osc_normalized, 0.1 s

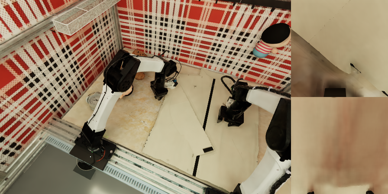R 358 -244 26, -1 0 -100, 0 -100 0, 51. L 396 135 13, -1 1 -100, -70 -72 0, 43. Camera -116 -7 700, 55 24 -80, 40 -92 0

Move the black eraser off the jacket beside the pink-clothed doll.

[0.000, 0.000, 0.000, 0.000, 0.000, 0.000, 0.03, -0.001, 0.000, -0.003, 0.000, 0.005, 0.000, 0.18]
